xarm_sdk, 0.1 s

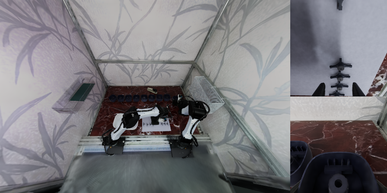R 480 -357 63, 94 5 -33, 5 -100 0, 84. L 181 -57 51, 0 13 -99, -100 -8 -1, 38. Camera -140 32 867, 63 0 -78, 3 -100 2
right.set_servo_cartesian([480.1, -357.3, 63.4, -179.5, -71.0, 2.6])
right.set_gripper_position(769)
left.set_servo_cartesian([180.9, -56.7, 50.9, -179.5, 7.6, -85.2])
left.set_gripper_position(346)

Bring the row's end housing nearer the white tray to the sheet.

right.set_servo_cartesian([508.6, -354.4, 53.5, -179.6, -71.7, 3.0])
right.set_gripper_position(707)
left.set_servo_cartesian([209.8, -7.5, 75.4, -179.7, 6.1, -74.3])
left.set_gripper_position(345)
